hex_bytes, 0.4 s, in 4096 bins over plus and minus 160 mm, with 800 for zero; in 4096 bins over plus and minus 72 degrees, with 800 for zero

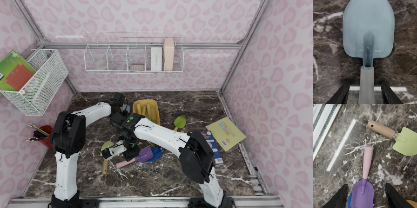R -148 678 247, -29 94 -17, -51 0 86, 58. L -228 786 517, 1 95 31, 100 -1 0, 48. Camera 803, 0 77 64, 100 0 0

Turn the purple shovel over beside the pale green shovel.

7FD7FF8037FD8048036358418097277F98028057A3
